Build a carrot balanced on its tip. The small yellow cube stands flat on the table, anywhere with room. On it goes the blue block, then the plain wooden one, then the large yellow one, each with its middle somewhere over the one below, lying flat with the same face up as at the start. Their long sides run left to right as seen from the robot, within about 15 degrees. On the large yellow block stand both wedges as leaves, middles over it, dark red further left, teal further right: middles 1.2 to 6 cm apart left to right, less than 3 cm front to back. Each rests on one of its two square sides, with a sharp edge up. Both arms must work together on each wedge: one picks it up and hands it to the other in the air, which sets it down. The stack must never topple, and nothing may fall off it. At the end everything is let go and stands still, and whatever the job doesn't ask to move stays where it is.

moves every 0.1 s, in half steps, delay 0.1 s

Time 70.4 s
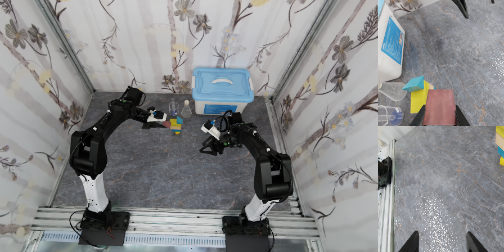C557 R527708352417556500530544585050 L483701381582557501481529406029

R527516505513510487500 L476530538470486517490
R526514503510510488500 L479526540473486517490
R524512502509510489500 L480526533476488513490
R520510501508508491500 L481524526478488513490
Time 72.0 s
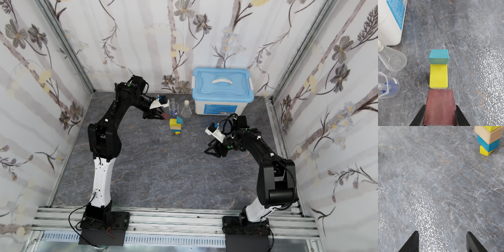C557 R533712353423562510539535585050 L479706395570571496494500400029

L495510503
L498504499
hold
hold
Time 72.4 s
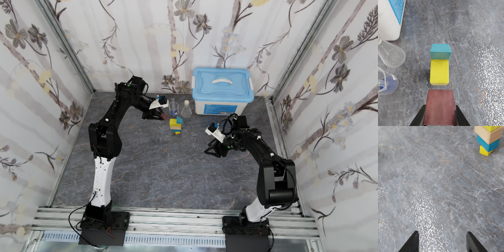C557 R533712353423562510540535585050 L478708395569572495495498400029

hold
L516500500
L530502499
L543504499
L551506498
L544506498
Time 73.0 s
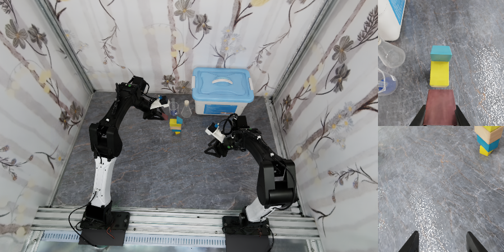C557 R533712353423562510540535585050 L481708395569572495496497400029

L540512499
L533516501
L530520502
L527520499
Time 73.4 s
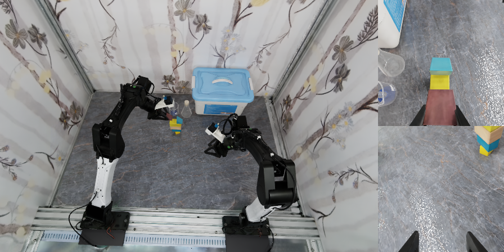C557 R533712353423562510540535585050 L486708395569572496496499400029

L523524498
L517528499
L513532497
L514530496
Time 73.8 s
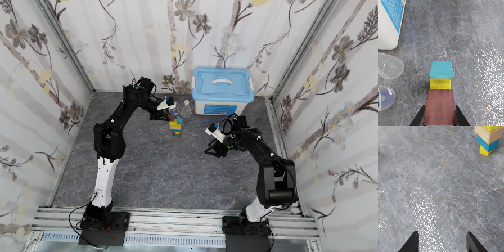C557 R533712353423562510540535585050 L487711395569572496496497400029

L515524497
L514514499
L514506499
L514502499
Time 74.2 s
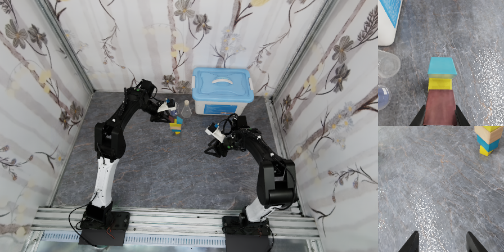C557 R533712353423562510540535585050 L487713395569572495496497400029

L514502496
L514502496
L511504496
L505500497
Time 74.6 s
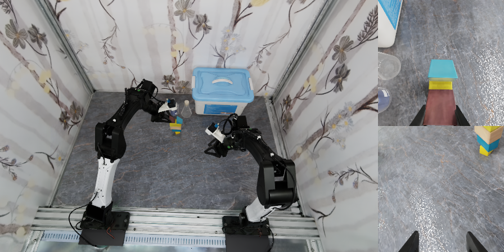C557 R533712353423562510540535585050 L489714395569572495495498400029

hold
hold
hold
hold
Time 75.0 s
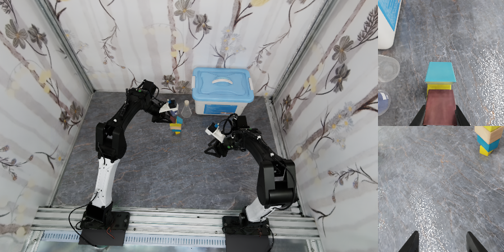C557 R533712353423562510540535585050 L489714395569572495495498400029

L498496499
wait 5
L498498499500498500540
L498498499500498500540
L500494500501498498531
L502482507507500498507
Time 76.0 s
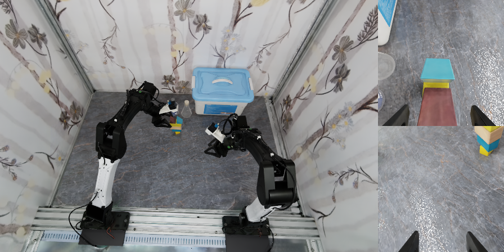C557 R533712353423562510540535585050 L489716394568573494496495400070

L502480507507500498500
L502482504505500497500
L500484506505500497500
L502490504
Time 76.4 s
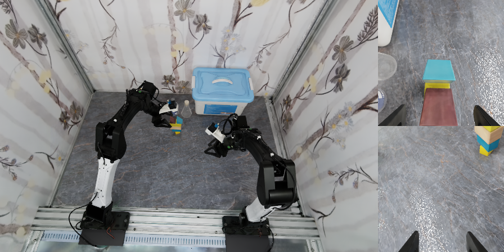C557 R533712353423562510540535585050 L489714394569572495496497400073

L496490502
L487490500
L477478499
L466466500
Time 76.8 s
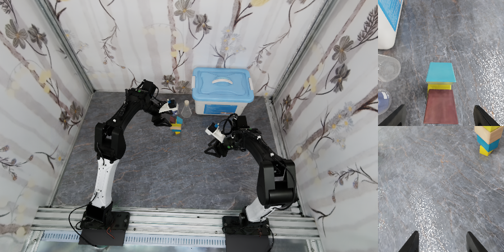C557 R533712353423562510540535585050 L489713395569572496496499400073

L457458501
L454460498
L458468494
L464474490493504499500
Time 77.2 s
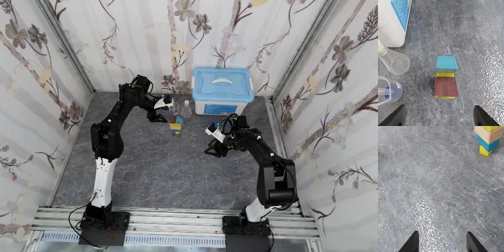C557 R533712353423562510540535585050 L482704397569572500498503400073

L478496486490504499500
L489518485487504500500
L496538486484504500500
L498538490486504498500
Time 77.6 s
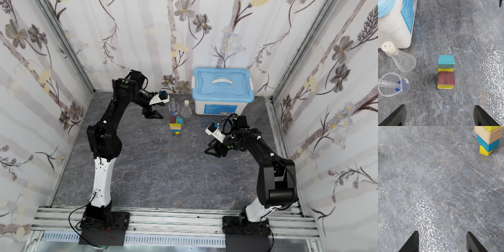C557 R533712353423562510540535585050 L480699396569572501497505400073

L498536493486504498500
L498536493486502498500
L498534496488502498500
L498528499491500498500
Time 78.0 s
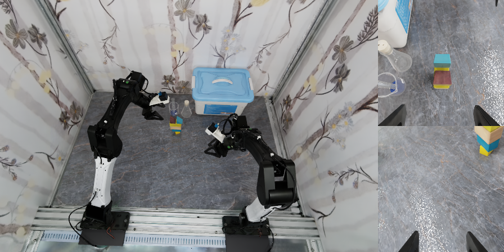C557 R533712353423562510540535585050 L480701395569572498496501400073

L498518499
L499510502
L500506503
hold
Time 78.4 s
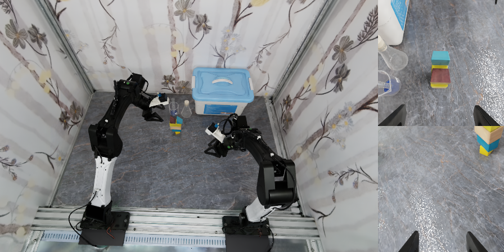C557 R533712353423562510540535585050 L479703395570571496496498400073

hold
hold
hold
hold
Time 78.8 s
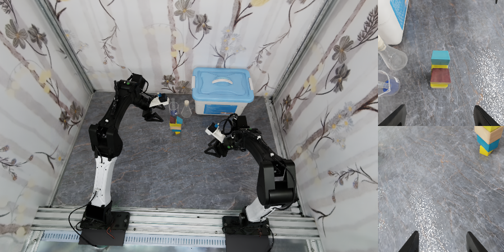C557 R533712353423562510540535585050 L479704395570571496496498400073

hold
hold
hold
hold
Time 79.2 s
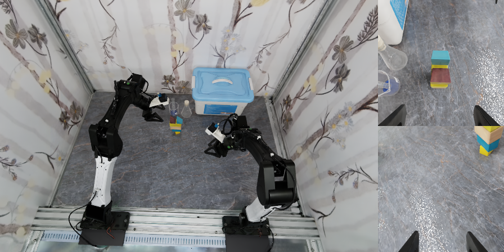C557 R533712353423562510540535585050 L479704395570571496496498400073

hold
hold
hold
hold
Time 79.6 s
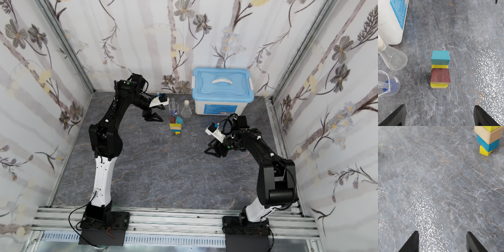C557 R533712353423562510540535585050 L479704395570571496496498400073

done
